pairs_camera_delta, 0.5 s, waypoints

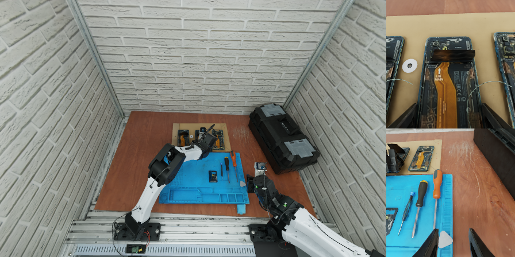R 295 240 826, -1 -26 96, 100 2 2, 39. L 53 97 1059, -3 -14 99, 100 3 3, 78. Camera 894, 2 -64 -77

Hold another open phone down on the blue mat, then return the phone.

R: position x=-1 y=+0 z=+0 rotation rx=+0.1 ry=+0.0 rz=+0.0 grip=+1 | L: position x=+1 y=-23 z=-28 rotation rx=+0.4 ry=+0.4 rz=-0.4 grip=-41
